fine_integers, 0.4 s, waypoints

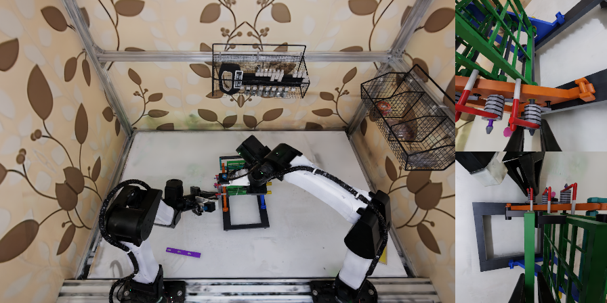R 294 1 199, 26 27 -93, 96 6 28, 12. L 326 117 61, 41 -84 -35, -71 -5 -71, 16. Camera -130 63 898, 63 0 -77, 0 -100 0
29409,128,19864,20610,22796,5961,1152,32607,11731,6123,13625,-20525,16980,1595

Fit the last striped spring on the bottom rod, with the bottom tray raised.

29404,124,19853,20611,22794,5945,1102,32673,10884,6117,13524,-20464,17013,0
